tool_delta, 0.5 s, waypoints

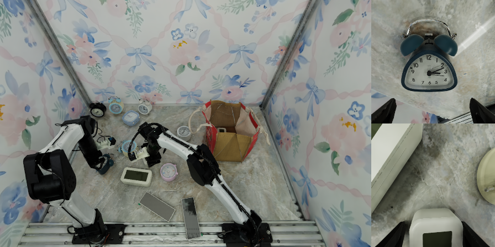R -190 857 448, -37 93 -6, -44 -12 89, 70. L -429 788 404, -10 99 -10, 67 0 -74, 91. Camera 877, 1 78 63, 100 -1 0

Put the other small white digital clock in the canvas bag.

R502501496499501500501 L500500500500500500501
